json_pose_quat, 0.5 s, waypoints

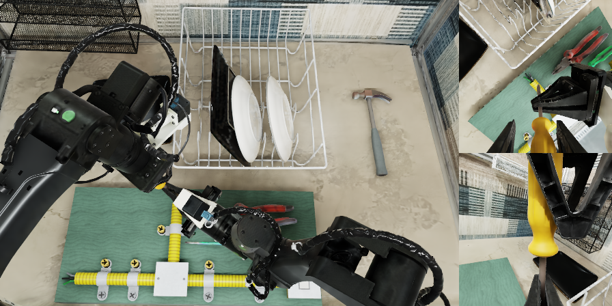R 261 85 186, 56 82 12, 79 -58 21, 6. L 273 96 255, 14 -27 -95, -67 -74 11, 41. Camera 14 -6 881, 42 -3 -91, -3 -100 2
{"right": {"position": [0.261, 0.085, 0.186], "rotation": [0.276, -0.549, -0.368, -0.697], "gripper": 0.006}, "left": {"position": [0.273, 0.096, 0.255], "rotation": [0.101, 0.925, -0.348, 0.111], "gripper": 0.041}}

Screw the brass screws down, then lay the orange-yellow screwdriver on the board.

{"right": {"position": [0.261, 0.086, 0.186], "gripper": 0.000}, "left": {"position": [0.256, 0.105, 0.250], "rotation": [0.088, 0.925, -0.360, 0.078], "gripper": 0.042}}
